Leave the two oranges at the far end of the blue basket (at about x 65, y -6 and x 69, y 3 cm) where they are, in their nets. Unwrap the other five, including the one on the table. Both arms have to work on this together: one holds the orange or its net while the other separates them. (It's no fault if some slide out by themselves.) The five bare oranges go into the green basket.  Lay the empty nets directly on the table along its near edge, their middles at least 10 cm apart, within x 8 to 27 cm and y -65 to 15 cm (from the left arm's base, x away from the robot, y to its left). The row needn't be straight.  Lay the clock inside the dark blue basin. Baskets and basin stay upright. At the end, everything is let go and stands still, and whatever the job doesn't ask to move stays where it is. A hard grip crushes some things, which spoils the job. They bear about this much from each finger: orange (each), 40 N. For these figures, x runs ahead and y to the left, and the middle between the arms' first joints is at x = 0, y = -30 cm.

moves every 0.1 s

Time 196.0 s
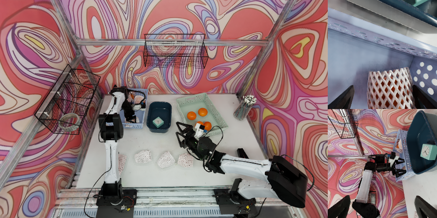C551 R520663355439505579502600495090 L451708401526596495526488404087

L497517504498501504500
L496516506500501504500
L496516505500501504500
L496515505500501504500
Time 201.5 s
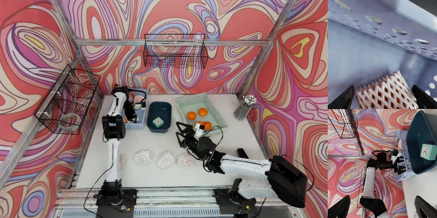C551 R520664355439505579503600495090 L450712405523597495532488406087

L500489498
L500489498
L500489499
L500489499
L500489499501498500500
L500489499501496500500
L499490498501494500500
L499490498501493500500
L498489500502490501500
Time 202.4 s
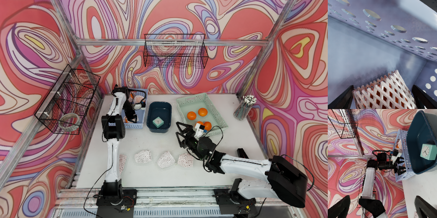C551 R520664355439505579503600495090 L450712404523597494537486408087

L498490502502487501500
L498491502502484502500
L497491502502482502500
L497491502502482502500
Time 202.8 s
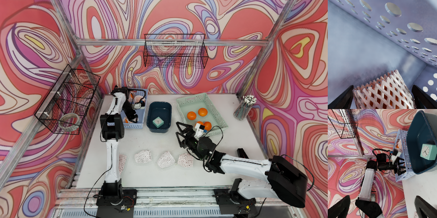C551 R520664355439505579503600495090 L449711404522598497549486414087

L496491502502482502500
L497492502501483502500
L497492501501485502500
L497492500501488502500
